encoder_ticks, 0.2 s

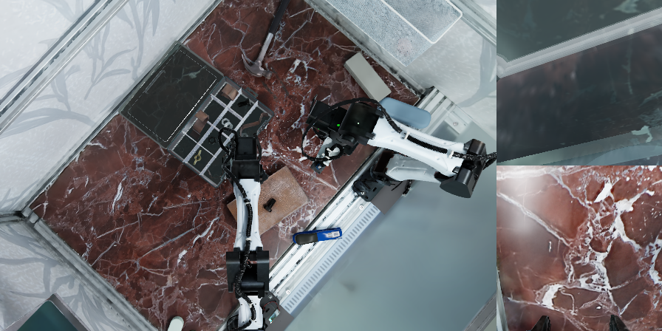R joints 17 74 61 -78 0 -80, 188 -251 136, -1 -1 -100, 99 11 -1, 40. L joints -46 131 103 -65 3 -32, 286 -6 13, -8 2 -100, -25 -97 0, 19. Camera 265 17 1157, 5 -5 -100, -74 -67 0
2242,2889,2746,1157,2053,1141,40,1527,3537,3219,1307,2077,1685,19

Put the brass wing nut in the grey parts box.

2252,2891,2747,1163,2039,1156,39,1528,3531,3224,1296,2078,1686,0
